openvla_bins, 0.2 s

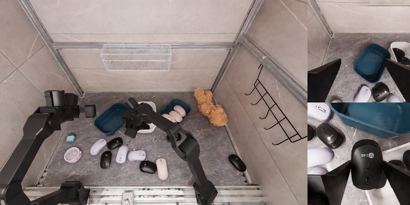R -131 147 796, -37 46 81, 31 -76 58, 56. L -366 30 655, 0 -15 99, 100 -1 0, 86. Camera 803, 0 -65 -76

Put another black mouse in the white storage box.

147 86 162 130 158 175 134 128 128 128 128 128 128 255
